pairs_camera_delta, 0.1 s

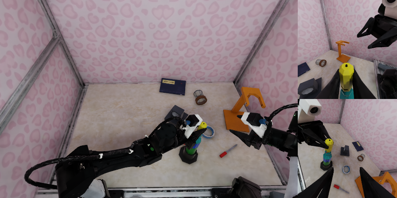R 332 96 602, -60 -24 76, 55 -81 18, 61. L 212 115 648, 90 -31 31, 44 69 -58, 27. Camera 871, 0 -63 -78

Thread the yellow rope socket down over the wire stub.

R: rotation rx=+0.1 ry=-0.1 rz=-0.1 grip=+1 | L: position x=+2 y=+4 z=+3 rotation rx=-0.3 ry=-0.6 rz=+0.4 grip=-27
